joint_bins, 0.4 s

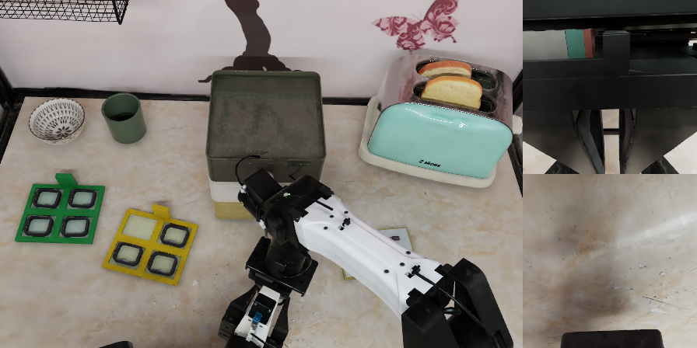R joints 39 119 96 -71 -14 64, 272 -31 76, -20 15 -97, -43 -90 -6, 13. L joints -66 112 30 66 -41 -6, 262 -27 79, 89 -41 -20, -43 -90 -8, 49. Camera 5 0 867, 54 -1 -84, 1 -100 2

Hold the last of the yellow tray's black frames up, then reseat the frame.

126 131 125 134 128 126 12 128 121 127 123 129 127 92
